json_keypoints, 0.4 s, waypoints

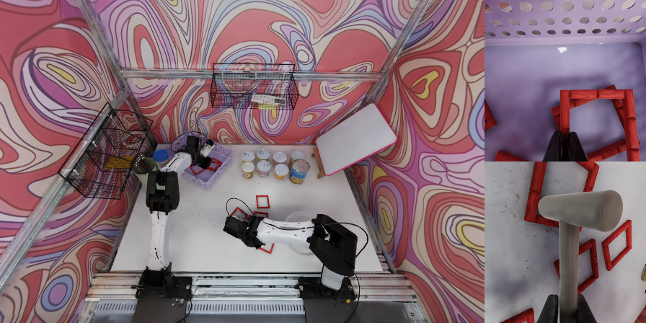R 229 -42 52, 57 -14 -81, 76 -29 58, 12. L 588 200 37, 49 -32 -81, -54 -84 1, 7. Camera -101 17 896, 63 0 -78, 0 -100 1
{"right": {"points": [160.1, -25.2, 149.3, 216.3, -36.9, 42.7, 240.8, -46.3, 61.5]}, "left": {"points": [529.2, 239.1, 134.0, 580.8, 189.1, 36.9, 595.4, 211.7, 36.7]}}

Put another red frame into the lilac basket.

{"right": {"points": [159.2, -25.8, 149.0, 220.5, -38.7, 46.2, 235.7, -44.3, 57.9]}, "left": {"points": [530.7, 238.2, 136.3, 584.8, 191.3, 39.5, 595.6, 208.1, 39.4]}}
